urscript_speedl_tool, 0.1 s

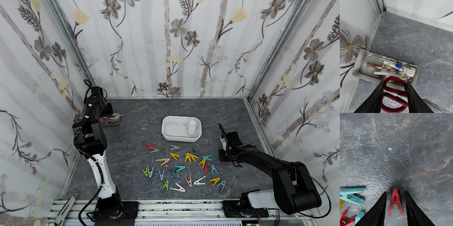R 314 871 393, -2 94 34, 100 -1 9, 36. L -407 795 654, -15 89 44, 95 0 32, 44. Camera 891, 0 77 64, 100 0 0

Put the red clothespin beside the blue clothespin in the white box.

speedl(in_tool([-0.007, -0.001, 0.009, 0.00, 0.00, 0.00]), a=5) # right
rq_move(157) # right
speedl(in_tool([-0.054, 0.119, -0.027, -0.06, -0.03, 0.15]), a=5) # left
rq_move(255) # left
